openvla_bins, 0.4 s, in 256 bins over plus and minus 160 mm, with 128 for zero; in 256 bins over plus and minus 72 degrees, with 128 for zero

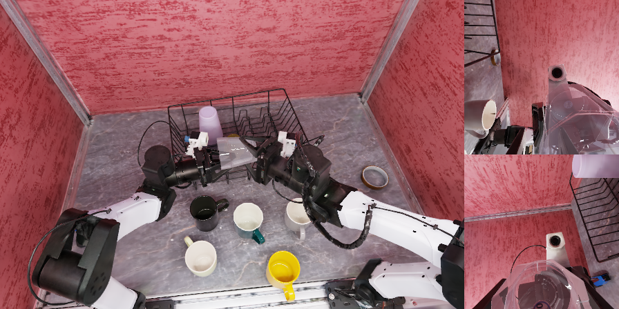R 33 -13 704, -77 -45 46, 4 68 73, 68. L -4 15 729, 96 -24 13, -3 -57 -82, 32. Camera 854, -2 -56 -83

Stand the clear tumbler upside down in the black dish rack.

126 124 142 135 147 116 72 63 120 140 137 105 119 87
